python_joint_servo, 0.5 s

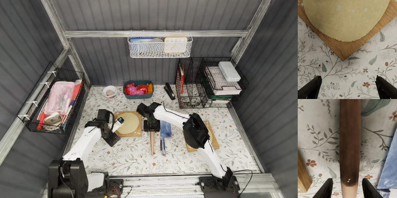R joints 48 137 116 -69 0 50, 307 42 29, -1 1 -100, -3 -100 -1, 44. L joints -3 73 46 -47 -2 43, 258 293 81, 28 -1 -96, -69 -70 -19, 88. Camera -117 65 882, 63 -1 -77, -2 -100 -1
right.servo_j([0.836, 2.383, 2.024, -1.196, 0.004, 0.870])
right.gripper.move(0.044)
left.servo_j([-0.060, 1.272, 0.811, -0.820, -0.031, 0.755])
left.gripper.move(0.088)

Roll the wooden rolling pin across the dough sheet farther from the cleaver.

right.servo_j([0.834, 2.396, 1.975, -1.150, 0.005, 0.869])
